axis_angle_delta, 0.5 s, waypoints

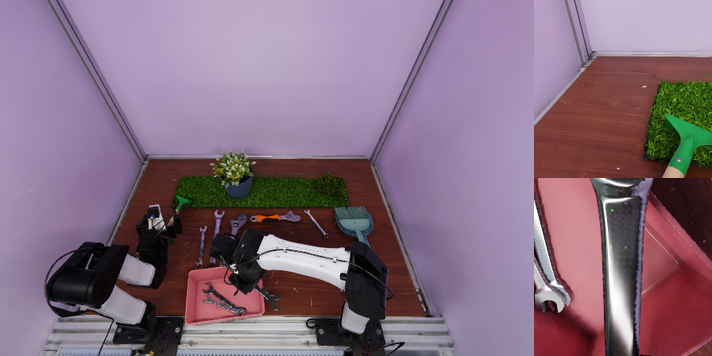R 114 -2 121, 4 5 -100, 80 -60 0, 16. L 344 335 115, 95 28 -14, 27 -96 -12, 93. Camera -132 -65 886, 65 1 -76, 1 -100 -1

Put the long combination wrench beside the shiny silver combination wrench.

right position: 6.4 -19.8 -3.4; rotation: 0.04 -0.08 -1.00 35.8; gripper: 0.0
left rotation: -0.08 -1.00 -0.02 0.1
